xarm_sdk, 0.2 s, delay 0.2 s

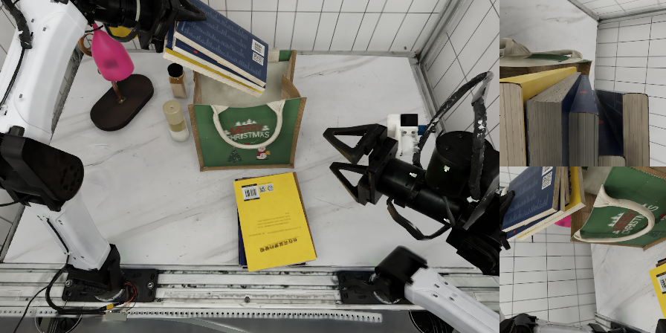R 164 -142 303, 63 72 -29, -8 -31 -95, 92. L 406 109 355, 35 -76 -54, 6 -56 83, 53. Camera -118 0 752, 49 0 -87, 1 -100 0
right.set_servo_cartesian([164.2, -141.7, 303.1, -107.1, -7.8, -38.9])
right.set_gripper_position(843)
left.set_servo_cartesian([406.4, 109.4, 354.8, 123.2, -8.8, 19.1])
left.set_gripper_position(492)

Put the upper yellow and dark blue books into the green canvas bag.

right.set_servo_cartesian([147.1, -153.7, 231.1, -113.7, -9.5, -18.6])
right.set_gripper_position(848)
left.set_servo_cartesian([417.1, 102.6, 342.3, 126.4, -10.3, 18.4])
left.set_gripper_position(290)
